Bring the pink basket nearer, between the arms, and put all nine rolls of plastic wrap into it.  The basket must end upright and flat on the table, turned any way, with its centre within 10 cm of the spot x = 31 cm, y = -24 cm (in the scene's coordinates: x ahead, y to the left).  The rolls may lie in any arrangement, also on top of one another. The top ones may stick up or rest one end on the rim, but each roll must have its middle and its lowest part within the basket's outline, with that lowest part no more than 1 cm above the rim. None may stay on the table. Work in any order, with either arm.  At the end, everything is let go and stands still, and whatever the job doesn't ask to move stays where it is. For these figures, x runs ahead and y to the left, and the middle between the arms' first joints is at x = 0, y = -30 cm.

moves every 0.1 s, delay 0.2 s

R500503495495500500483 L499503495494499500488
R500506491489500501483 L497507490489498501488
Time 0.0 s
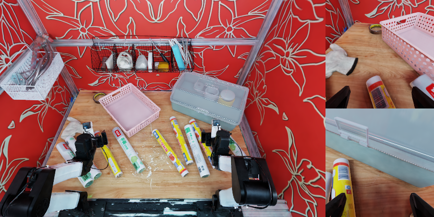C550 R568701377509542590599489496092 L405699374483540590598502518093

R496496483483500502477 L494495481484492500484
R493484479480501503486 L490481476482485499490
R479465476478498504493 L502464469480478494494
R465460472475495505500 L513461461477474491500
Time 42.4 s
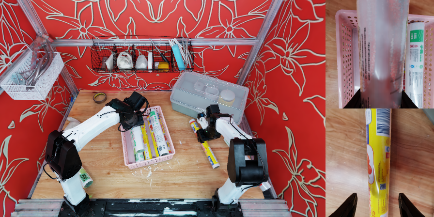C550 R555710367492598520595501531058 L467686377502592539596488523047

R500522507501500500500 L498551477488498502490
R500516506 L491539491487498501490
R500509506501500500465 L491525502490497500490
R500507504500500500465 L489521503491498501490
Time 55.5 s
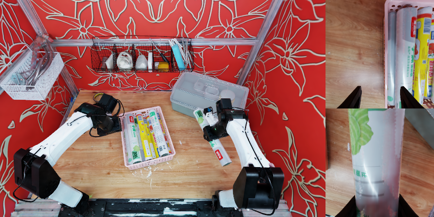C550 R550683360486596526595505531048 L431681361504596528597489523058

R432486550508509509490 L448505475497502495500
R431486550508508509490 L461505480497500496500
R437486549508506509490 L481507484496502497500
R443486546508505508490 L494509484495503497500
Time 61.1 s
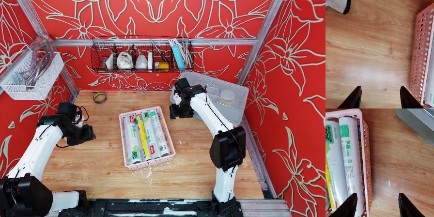C550 R517677383478595524596517522058 L408682353509596527596484525058

R502508490495497499500
R502507490495498499500
R502505492496499499500
R502505493496499499500
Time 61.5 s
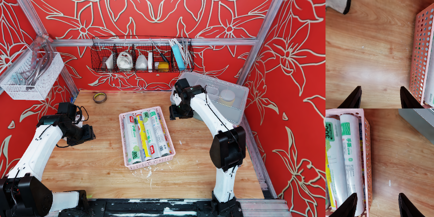C550 R516678382477595522596517524058 L408682353509596527596484525058

R502503496
R501502498
hold
hold
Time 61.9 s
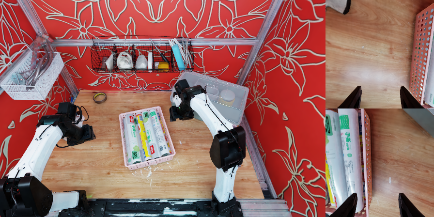C550 R517678380478596519595517525058 L408682353509596527596484525058

hold
R500501502
hold
hold
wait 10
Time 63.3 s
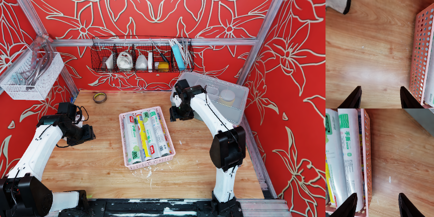C550 R517678380478596519595517525058 L408682353509596527596484525058

hold
hold
hold
hold
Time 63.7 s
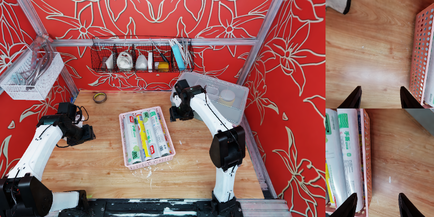C550 R517679380478596518595517525058 L408682353509596527596484525058

done
